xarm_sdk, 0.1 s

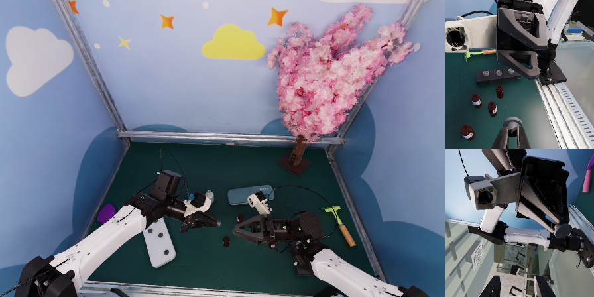R 171 -45 279, -3 99 10, 13 11 -99, 32. L 207 24 245, -21 -93 -31, -98 20 5, 10. Camera -56 -1 860, 68 0 -73, -1 -100 0
right.set_servo_cartesian([170.6, -45.0, 278.5, -83.9, -7.8, 1.0])
right.set_gripper_position(297)
left.set_servo_cartesian([207.5, 23.7, 245.2, 170.1, -71.9, -92.2])
left.set_gripper_position(93)

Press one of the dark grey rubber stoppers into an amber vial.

right.set_gripper_position(295)
left.set_servo_cartesian([190.4, 7.5, 281.3, 197.0, -78.8, -125.5])
left.set_gripper_position(0)
